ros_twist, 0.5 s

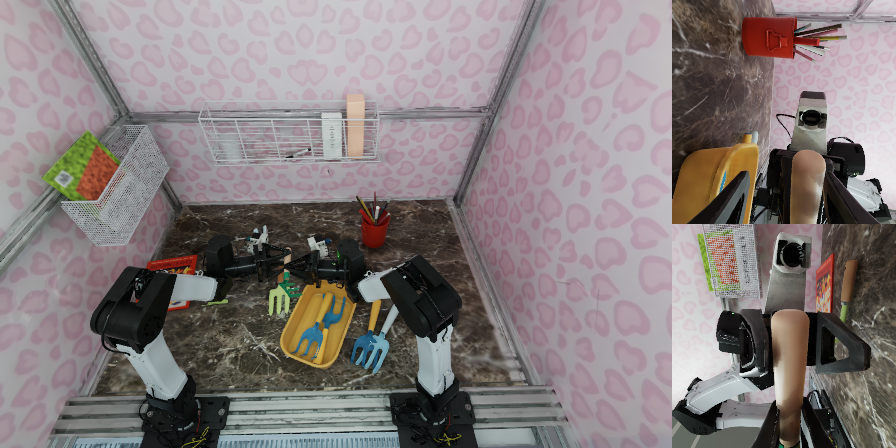R 317 55 161, 12 99 -6, -3 -6 -100, 16. L 358 73 148, 27 -95 -13, 9 -11 99, 52. Camera -152 -79 873, 66 0 -75, -2 -100 -2

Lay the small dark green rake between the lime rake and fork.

right_twist: {linear: {x: -0.001, y: 0.000, z: -0.001}, angular: {x: 0.00, y: 0.01, z: 0.00}}
right_gripper: {position: 0.000}
left_twist: {linear: {x: -0.001, y: -0.003, z: 0.000}, angular: {x: -0.01, y: 0.00, z: 0.00}}
left_gripper: {position: 0.000}
